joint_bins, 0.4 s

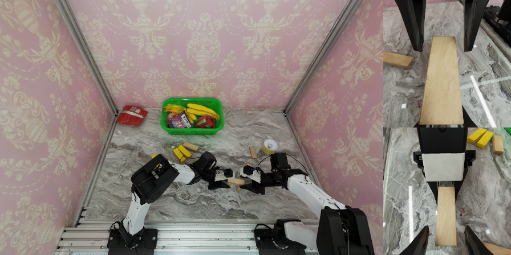R joints 2 70 33 -34 -48 -68, 214 -174 93, 17 75 -64, 98 -22 1, 48. L joints -47 119 59 18 43 33, 226 -116 38, -15 -86 -50, -98 18 -2, 24. Camera -109 58 897, 62 0 -78, 0 -100 0

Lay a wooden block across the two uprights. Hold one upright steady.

125 119 140 106 131 133 133 128 128 128 128 129 127 145
